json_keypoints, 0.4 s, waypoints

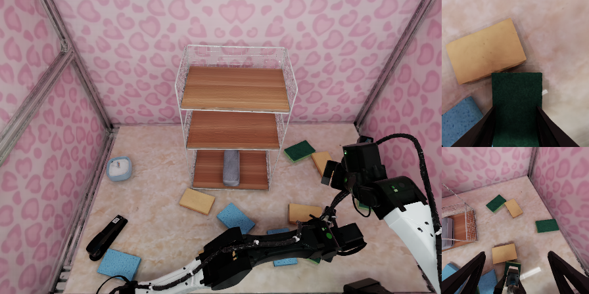R 299 -303 255, 66 -24 -71, -34 -94 0, 94. L 190 -241 29, 39 -19 -90, -48 -88 -1, 55. Camera -111 55 885, 64 0 -77, 0 -100 -1
{"right": {"points": [219.7, -274.0, 340.3, 318.1, -249.5, 254.5, 279.4, -356.5, 255.0]}, "left": {"points": [143.4, -217.6, 137.0, 171.8, -274.1, 28.3, 207.6, -208.0, 29.3]}}

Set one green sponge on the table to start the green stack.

{"right": {"points": [219.3, -274.2, 339.9, 317.8, -249.8, 254.3, 279.1, -356.7, 254.8]}, "left": {"points": [138.9, -220.0, 129.2, 175.0, -260.6, 20.9, 191.9, -230.5, 20.7]}}
